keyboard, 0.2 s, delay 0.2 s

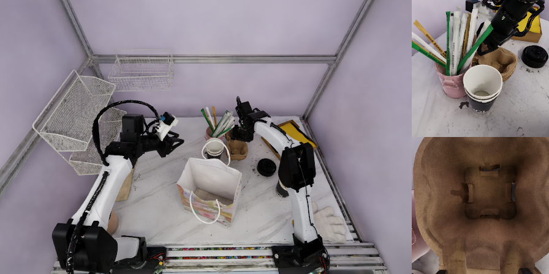R 162 782 629, -16 92 35, 98 19 -4, 46. L -100 585 465, 74 45 50, 57 -3 -82, 30. Camera 876, 0 78 63, 100 0 0

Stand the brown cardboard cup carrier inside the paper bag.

R> f1 x1 L> a4 f14 w21 i1 q4 l2
